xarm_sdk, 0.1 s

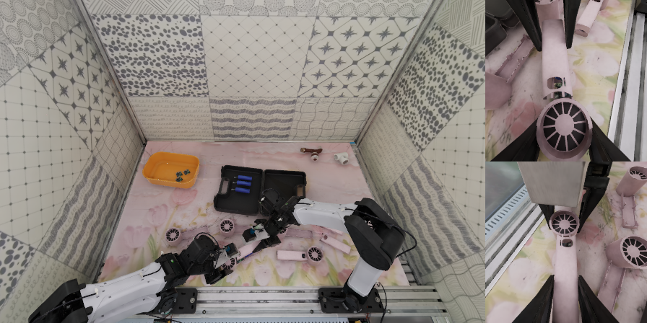R 165 13 60, -32 60 -73, 88 47 -1, 31. L 110 110 30, 23 -64 -74, -94 -35 1, 58. Camera -120 62 886, 64 -1 -77, -1 -100 1
right.set_servo_cartesian([164.6, 12.8, 59.9, -179.4, -42.8, 117.7])
right.set_gripper_position(296)
left.set_servo_cartesian([110.0, 109.8, 29.6, 178.9, -42.6, -68.6])
left.set_gripper_position(544)

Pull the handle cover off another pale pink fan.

right.set_servo_cartesian([172.9, -9.1, 109.6, -179.6, -44.3, 115.0])
right.set_gripper_position(148)
left.set_servo_cartesian([98.6, 125.5, 11.5, 177.9, -37.4, -68.0])
left.set_gripper_position(374)
